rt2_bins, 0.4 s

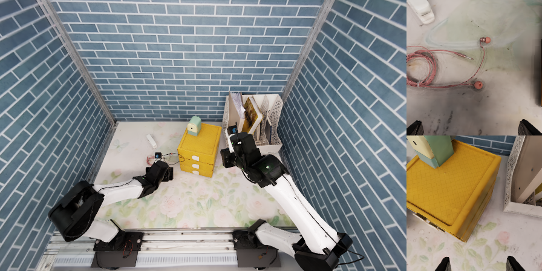R 273 -171 318, 72 21 -66, 26 -96 -2, 50. L 328 152 66, 75 -1 -66, -2 -100 -1, 85. Camera -117 -51 891, 64 -2 -77, -1 -100 2

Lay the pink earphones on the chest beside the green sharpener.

0 114 118 132 129 121 127 113 155 164 129 130 144 139 14
